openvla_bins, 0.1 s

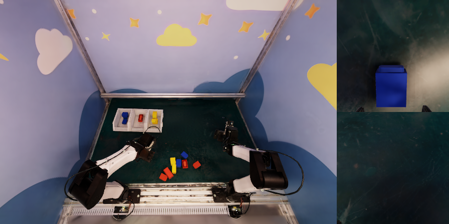R 393 151 964, 20 -21 96, 97 21 -15, 97. L -133 282 882, 10 42 90, 91 33 -26, 53. Camera 908, 0 -63 -78

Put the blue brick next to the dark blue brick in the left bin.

128 128 128 128 128 128 254 128 129 131 128 128 128 141
